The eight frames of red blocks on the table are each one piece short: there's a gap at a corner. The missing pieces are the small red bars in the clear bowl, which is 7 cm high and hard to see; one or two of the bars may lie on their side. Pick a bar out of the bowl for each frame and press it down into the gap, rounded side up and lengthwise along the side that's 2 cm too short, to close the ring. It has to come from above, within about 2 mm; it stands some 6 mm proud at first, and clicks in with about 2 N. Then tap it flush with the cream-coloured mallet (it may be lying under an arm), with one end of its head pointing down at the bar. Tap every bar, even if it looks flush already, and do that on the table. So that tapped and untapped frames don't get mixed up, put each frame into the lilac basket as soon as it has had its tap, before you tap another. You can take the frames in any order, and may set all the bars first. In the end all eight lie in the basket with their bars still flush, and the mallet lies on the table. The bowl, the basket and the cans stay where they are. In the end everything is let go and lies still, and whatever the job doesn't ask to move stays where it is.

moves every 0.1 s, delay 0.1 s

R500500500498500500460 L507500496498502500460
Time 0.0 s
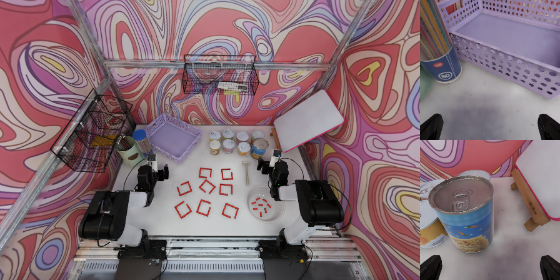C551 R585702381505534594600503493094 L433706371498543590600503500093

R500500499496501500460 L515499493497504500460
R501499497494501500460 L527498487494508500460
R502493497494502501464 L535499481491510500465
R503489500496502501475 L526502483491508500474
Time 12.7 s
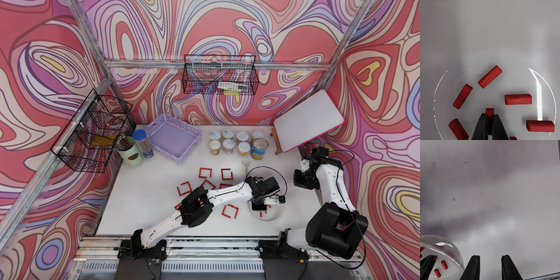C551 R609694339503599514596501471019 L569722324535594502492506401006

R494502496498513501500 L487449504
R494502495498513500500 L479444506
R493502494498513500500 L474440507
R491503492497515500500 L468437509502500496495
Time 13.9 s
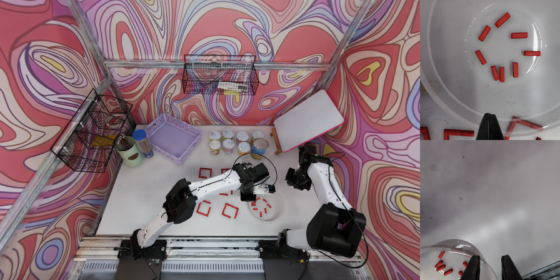C551 R602695338506599509587499450019 L552706328530595502494504400000

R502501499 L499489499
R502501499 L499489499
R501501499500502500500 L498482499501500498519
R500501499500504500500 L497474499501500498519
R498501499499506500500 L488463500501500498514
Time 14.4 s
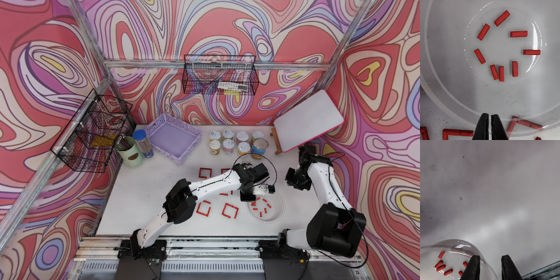C551 R602695338506599509587499450019 L552706328529596502494504400011

R497502498499508500500 L482451501501500497500
R497502497498509500500 L471448503502497497500
R496502496498509500500 L463450506502493497500
R495502495498509500500 L458459505501490499500
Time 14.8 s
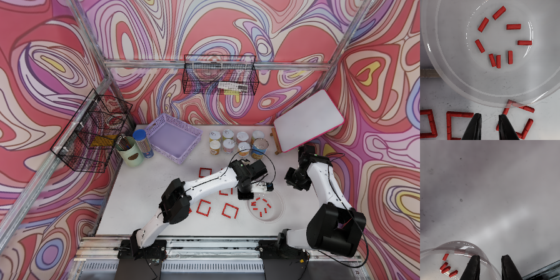C551 R601695339506599509583500444019 L547697328529596502496504400018

R492503493497511500500 L455472505500488501500
R490504491497512500500 L454480505500486501500
R488505489496513500500 L452484505500485502500
R487506487496513500500 L453483507500485500500
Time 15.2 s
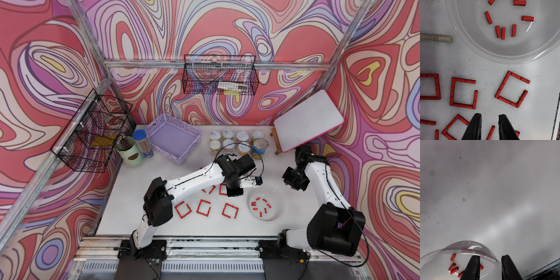C551 R599695339506599508578500437019 L533690329527596505507503400018

R485507485496514500500 L455482508501485499500
R485508483496514499500 L454485507501486499500
R484507482496514499500 L455488507502486499500
R484506482497515499500 L456489507502487499500
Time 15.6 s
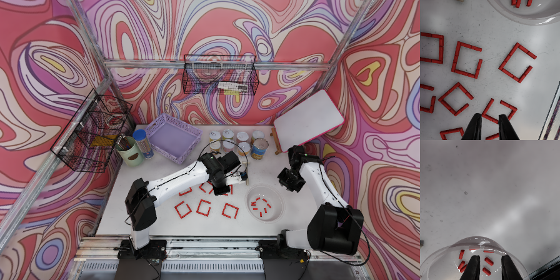C551 R593697337506600505570499429019 L517688330523597507521502402018

R484505482497515499500 L456490508502487499500
R483506482497515499500 L457491508502488499500
R483507482497515499500 L456493508502488499500
R483508481497515499500 L456494507502489499500
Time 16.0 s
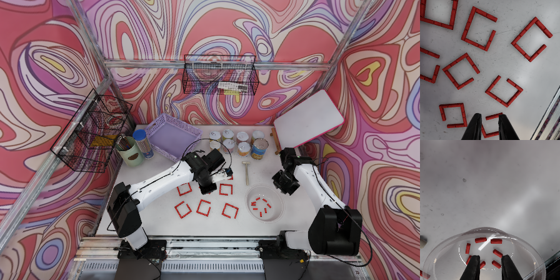C551 R587698334506600503562498421019 L502687331520597509534502406018

R483508481497515499500 L456495507502489499500
R483508481497515499500 L456496506502489499500
R483508481497516500500 L456497506501490499500
R483509481497516500500 L456498505501490500500
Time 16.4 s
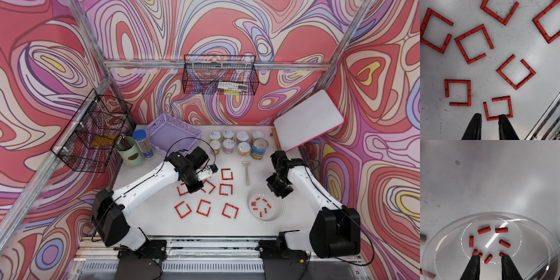C551 R581701331506600500552497415019 L487687333518598511546502411018

R483509482498516500500 L456499505501491500500
R482509482498515501500 L456501502500491500500
R482510484498515501500 L455501501500491500500
R482510485499515501500 L456501501500492500500
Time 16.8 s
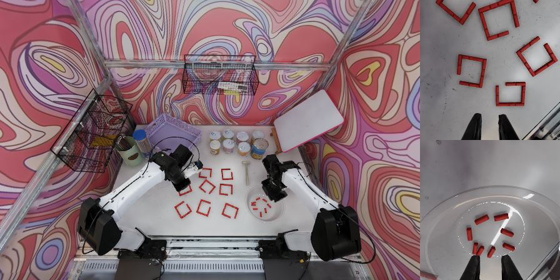C551 R575704327506600497542495409019 L472688335515598513558502419018

R483511486499515501500 L456502500499492500500
R485512486498516501500 L457503499499492500500
R487512487498516502500 L457504498498492500500
R487512488498515502500 L458504498498492500500
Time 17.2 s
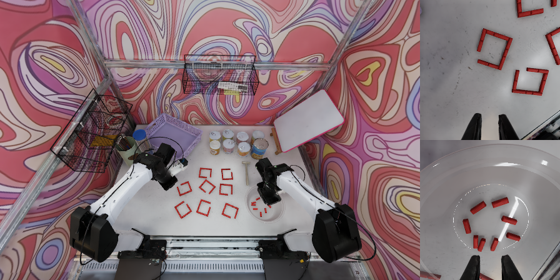C551 R569706324504600496530495405019 L457690337512598514569502428018

R489514488498515501500 L459504498498491500500
R490514488497514501500 L462504497498490500500
R493514489497513501500 L466504497498491499500
R495512490497511500500 L475502497499494499500
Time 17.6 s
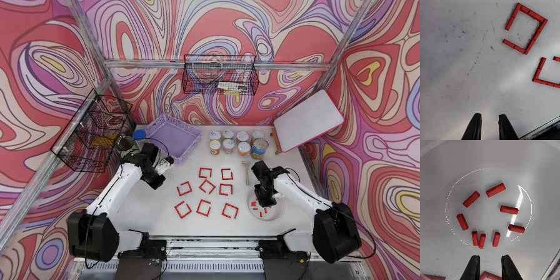C551 R565709323502600496518496402019 L443692338508599514579502438018

R497511491497509500500 L480501497499496499500
R498510491497508500500 L485501497499497499500
R499510491497507500500 L486502497499497499500
R500510490497506500500 L488503497
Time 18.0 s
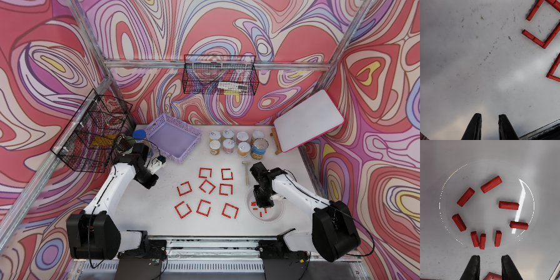C551 R564711322500600496510496401019 L435693338507599514583502445018

R500509490496505499500 L491503497499499499500
R500508491496504499500 L492503498499499499500
R500508491496504499500 L493503498499499498500
R501507491497504499500 L492503499499499498500
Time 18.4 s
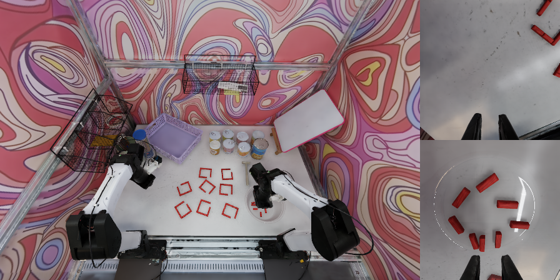C551 R563713322499600495505495400019 L431693338506599513585502448018

R501507490497503499500 L493503499499499498500
R502507490497502499500 L497503499
R502506490497502499500 L500502499
R502505490496501499500 L501502499
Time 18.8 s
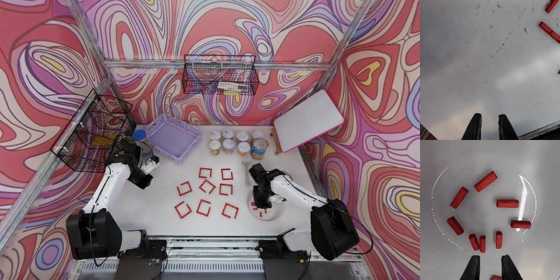C551 R563713322499600496502496400019 L429694338506599513586501450018

R502504490496501499500 L501502499
R503504490496500499500 L502502499
R503504491497500499500 L502501500
R502503493
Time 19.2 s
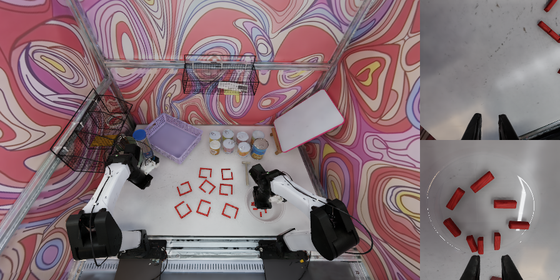C551 R563714321499600494502494400019 L429694337507599512586500449018

R501501495
R501499498
R501499498
hold
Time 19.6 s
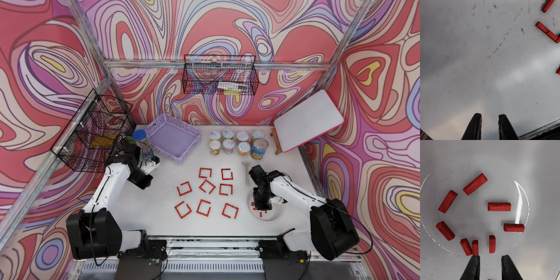C551 R563715320500600493502493400019 L429694337508599512586500449018

hold
hold
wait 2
R499506500
R498511499500501500500
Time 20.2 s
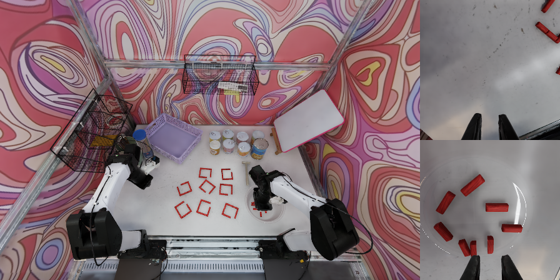C551 R563715319500600492502492400019 L429694337508599512586500449018

R497511499
R496511503
R496511505
R497512505
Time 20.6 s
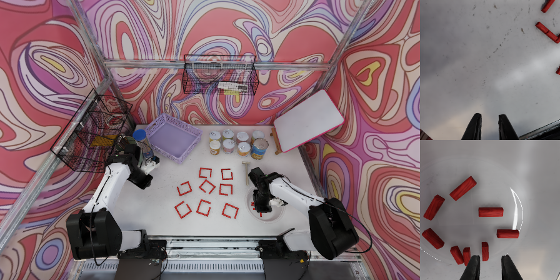C551 R563717318500600491501491400019 L429694337508599512586500449018

R497512504
R497512504
R497512505
R497509505
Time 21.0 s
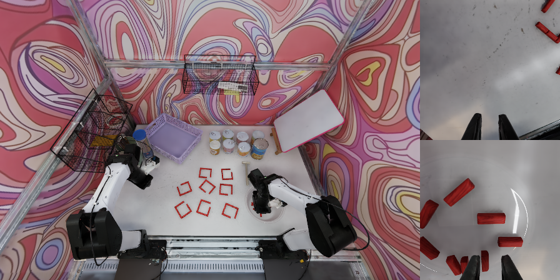C551 R563720318501600491501491400019 L429694337508599512586500449018

R497506505
R497506505
R497506505
R497505504
R497505504
R498505504
R498505504
R498505504
R498505504501501501481
R497505504501501501481
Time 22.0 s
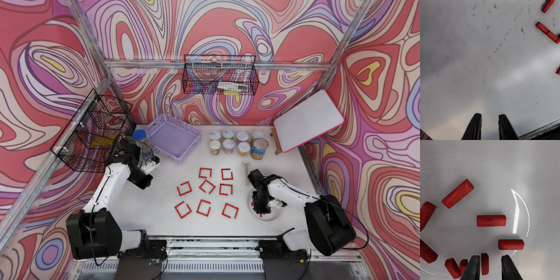C551 R563721318501600492501492400012 L429694337508599512586500449018

R498505500500500500495
R499505497
R499505497
R499504497
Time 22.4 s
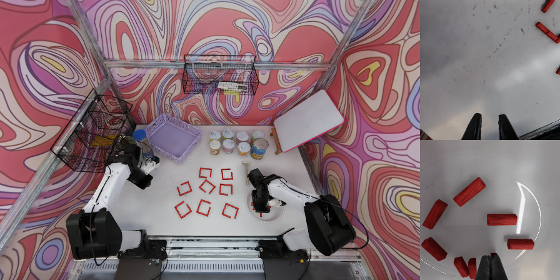C551 R563721320500600494500494400000 L429694337508599512586500449018

R499505497
R499504497
R499504497
R499505497
R499505497
R499505497
R499504497
R499505497
R498501498
R498497499
R498496499498500501514
R498494499498500501509
R498495499498500500517
R499495500499500500509
R499495502500500500506
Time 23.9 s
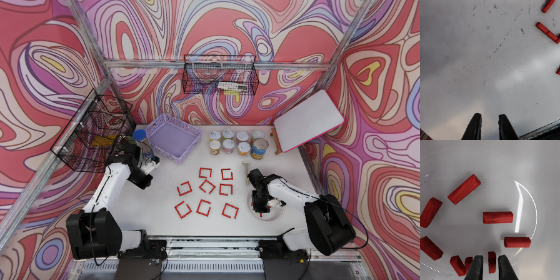C551 R563721319500600492500492400016 L429694337508599512586500449018

R499495503
R499495503
R499495503
R499495503
R500496503
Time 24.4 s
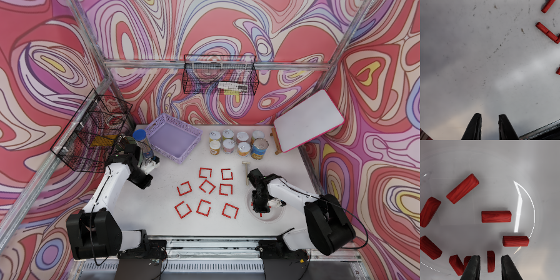C551 R562721319499600492500492400019 L429694337508599512586500449018

R500498501
hold
hold
hold
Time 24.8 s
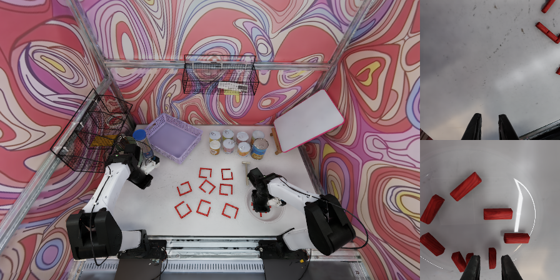C551 R562720319499600492500492400019 L429694338508599512586500449018

hold
R500500500
R499500499
R499502500
R499505500
R500507499
R500509498
R501509497
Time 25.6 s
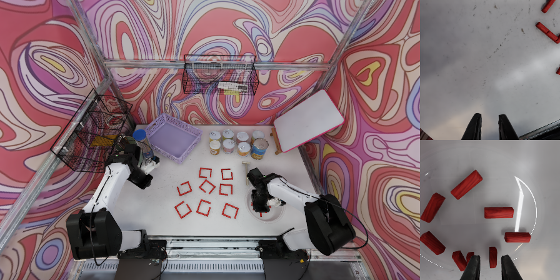C551 R562720319499600493500493400019 L429694338508599512586500449018

R501508497
R501507497
R501506497
R502506497
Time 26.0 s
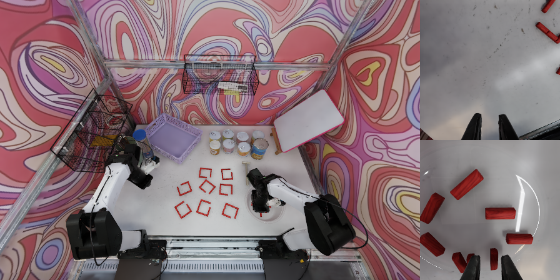C551 R562721319499600493500493400019 L429694338508599512586500449018

R502506496
R501505497
R501503499
R500502500
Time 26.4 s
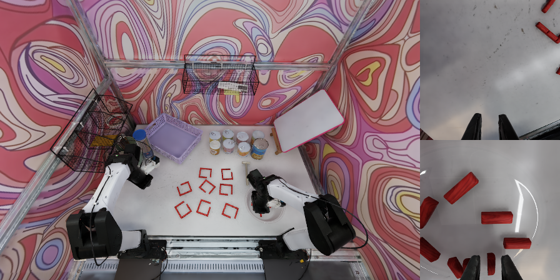C551 R562722319499600493500493400019 L429694338508599512586500449018

hold
hold
hold
hold
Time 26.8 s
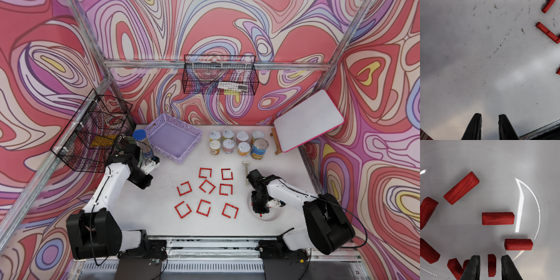C551 R562722319499600493500493400019 L429694338508599512586500449019

hold
R501500499500500499481
R501500499500500499481
R501500500500500499494
R501500500500500500495
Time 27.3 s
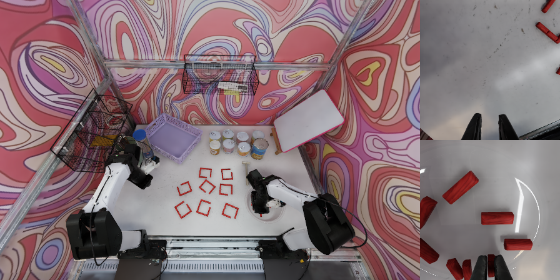C551 R562722319499600493500493400006 L429694338508599512586500449019

R501500500500500500495
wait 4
R500492500500498500495
R500485500500496500495
R498470500500491500495
R494456503501487500495
R485445506502481500495
R480442503501476500495
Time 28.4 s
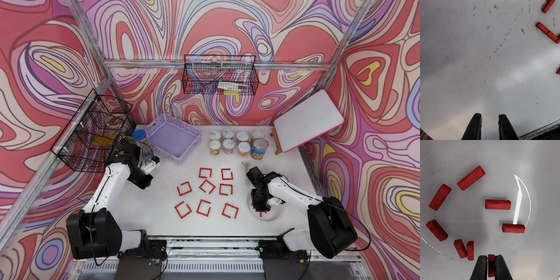C551 R561715320500600493507493400006 L429694338508599512586500449019

R474449500499474499495
R470456499498473498495
R466470500497474498495
R464480501497475497495
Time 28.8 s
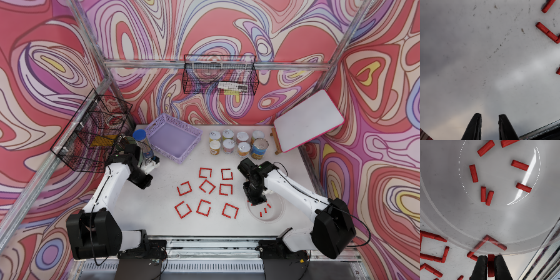C551 R550699322500600496532496405006 L429694338508599512586500449019

R471487502498481498495
R469490504499482499495
R465493506500482500495
R464494507500482500495
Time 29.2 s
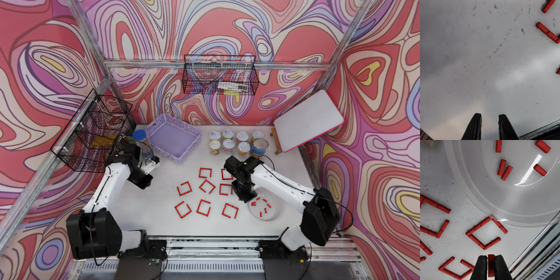C551 R539696323503600494551493414006 L429694338508599512586500449019

R461498508500482501495
R460500509501482501495
R460502509501482501495
R458505509501481501495
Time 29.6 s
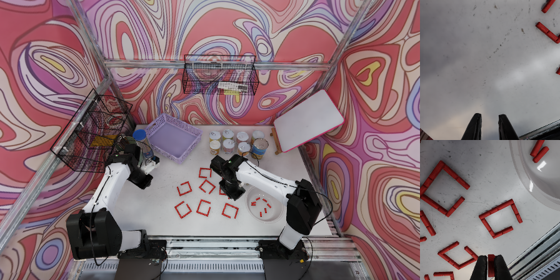C551 R527698325505600494565492425006 L429694338508599512586500449019

R457507510501481501495
R458507510501481501495
R457509510501480502495
R458510510501480502495
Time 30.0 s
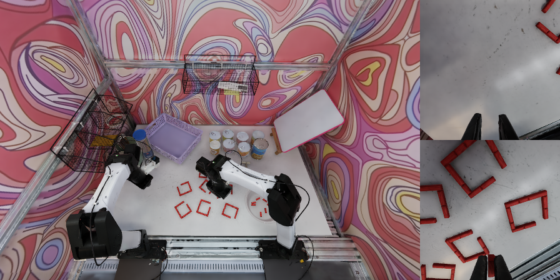C551 R513701328506600494578492437006 L429694338508599512586500449019

R461510509501481502495
R460512508501479501495
R460514508501478501495
R466512507501481501495
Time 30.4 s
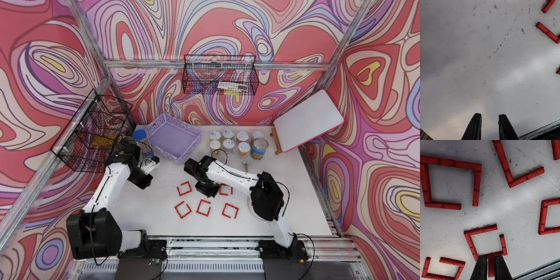C551 R501706330506600495588493453006 L429694338508599512586500449019

R469513506501479501495
R470513506501477501495
R475509505501481501495
R478510504500479501495
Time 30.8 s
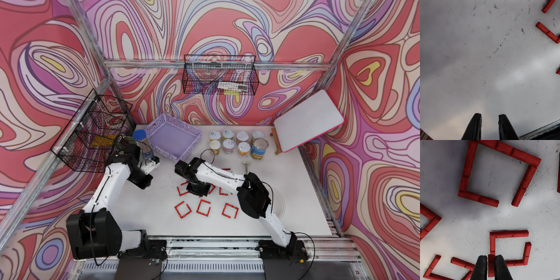C551 R491712332505600497595494470006 L429694338508599512586500449019

R482510503500477500495
R485506503500481501495
R490505501500483501495
R493503500500484501495
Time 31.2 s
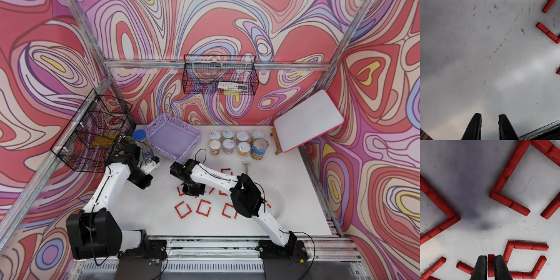C551 R486715333506600497599494487006 L429694338508599512586500449019

R493506501501488501495
R493510501501491501495
R493513501501494501495
R495512500500496501495
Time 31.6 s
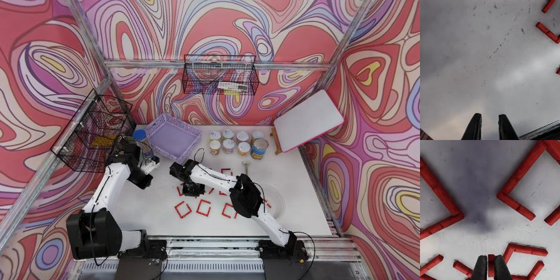C551 R486716333506600498600494497006 L429694338508599512586500449019

R495513500
R495513500
R494513500
R495513500
